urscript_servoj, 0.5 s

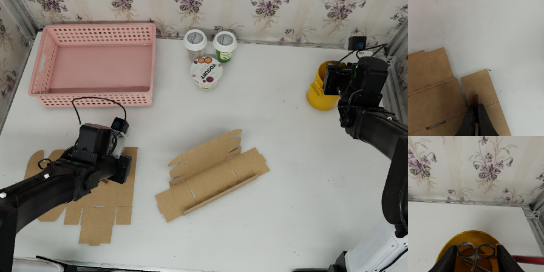R joints -8 108 61 22 -1 -4, 523 -360 136, 90 -8 -42, -7 -100 5, 44. L joints -16 88 34 -5 4 3, 310 209 18, 48 -19 -86, -34 -94 2, 1. Camera -24 -2 842, 44 0 -90, -1 -100 0
servoj([-0.1391, 1.8843, 1.0567, 0.3755, -0.0197, -0.0747]) # right
rq_move(127) # right
servoj([-0.2731, 1.5287, 0.5898, -0.0956, 0.0645, 0.0607]) # left
rq_move(252) # left

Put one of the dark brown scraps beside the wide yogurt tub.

servoj([-0.1378, 1.8953, 1.0532, 0.4133, -0.0110, -0.0704]) # right
rq_move(142) # right
servoj([-0.2700, 1.4960, 0.6100, -0.0845, 0.0468, 0.0557]) # left
rq_move(255) # left
